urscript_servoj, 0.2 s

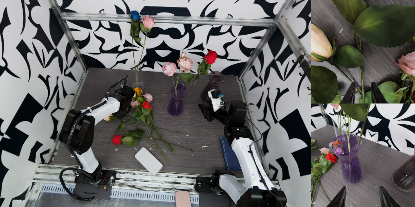R joints -1 60 43 -10 -33 -15, 335 -218 237, 77 52 -38, 56 -83 1, 46. L joints -20 101 68 -43 -15 -68, 352 216 60, 28 16 -95, 75 -65 11, 22. Camera -121 -2 928, 54 3 -84, 6 -100 1
servoj([-0.0208, 1.0412, 0.7515, -0.1735, -0.5690, -0.2536]) # right
rq_move(127) # right
servoj([-0.3531, 1.7673, 1.1904, -0.7525, -0.2668, -1.1928]) # left
rq_move(194) # left

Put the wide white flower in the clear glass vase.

rq_move(126) # right
servoj([-0.3340, 1.8478, 1.2185, -0.7570, -0.2657, -1.1912]) # left
rq_move(198) # left
